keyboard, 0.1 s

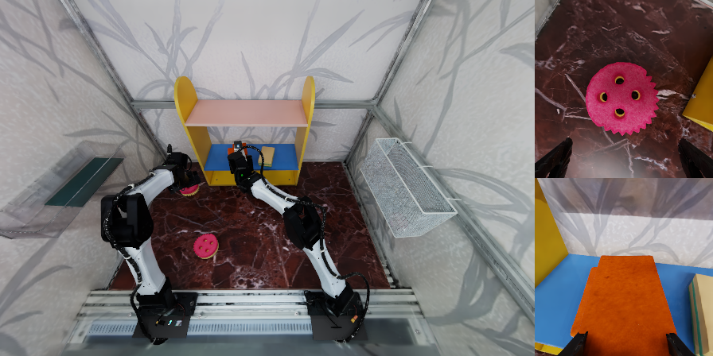R -129 577 608, -17 28 95, 98 0 17, 56. L -414 705 541, -24 87 42, 86 0 51, 95. Camera 799, 0 77 64, 100 0 0

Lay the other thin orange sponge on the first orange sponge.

R> a4 f3 w5 x18 L> a1 f5 w6 i1 e1
